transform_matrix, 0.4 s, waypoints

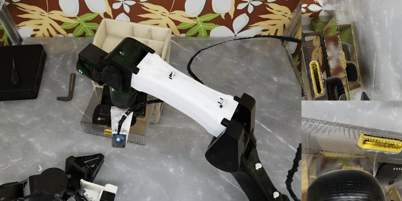R 252 74 186, 20 7 -98, 5 100 8, 65. L 149 142 111, 73 -56 -39, -31 23 -92, 16. Camera -125 4 779, 57 0 -82, 0 -100 0
right matrix: -0.979 0.049 0.199 0.252 0.064 0.995 0.070 0.074 -0.195 0.081 -0.977 0.186; gripper: 0.065
left matrix: -0.603 -0.310 0.735 0.149 -0.798 0.232 -0.557 0.142 0.002 -0.922 -0.387 0.111; gripper: 0.016

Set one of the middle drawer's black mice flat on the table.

right matrix: -0.970 0.066 0.234 0.258 0.094 0.989 0.112 0.076 -0.224 0.131 -0.966 0.200; gripper: 0.060
left matrix: -0.602 -0.306 0.738 0.148 -0.799 0.229 -0.556 0.142 0.001 -0.924 -0.382 0.111
